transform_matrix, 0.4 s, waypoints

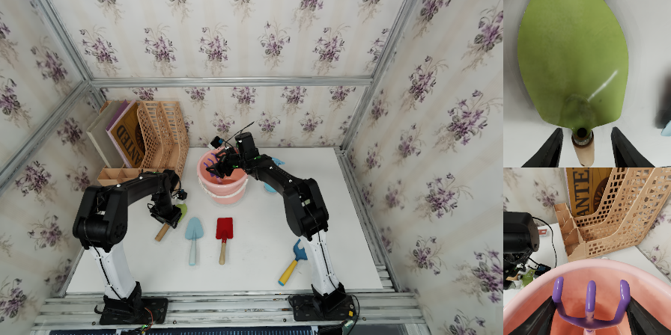R 482 77 191, 31 86 -41, 94 -34 -1, 70. L 306 261 22, -15 7 -99, -45 -89 0, 51. Camera -128 -61 875, 65 -2 -76, -2 -100 1
right matrix: 0.152 0.939 0.308 0.482 0.381 -0.343 0.859 0.077 0.912 -0.013 -0.410 0.191; gripper: 0.070
left matrix: 0.882 -0.448 -0.148 0.306 -0.442 -0.894 0.074 0.261 -0.165 0.000 -0.986 0.022; gripper: 0.051

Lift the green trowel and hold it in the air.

right matrix: 0.136 0.941 0.310 0.483 0.373 -0.338 0.864 0.078 0.918 -0.002 -0.397 0.192; gripper: 0.029
left matrix: 0.884 -0.444 -0.146 0.306 -0.438 -0.896 0.073 0.263 -0.164 0.000 -0.987 0.021; gripper: 0.052
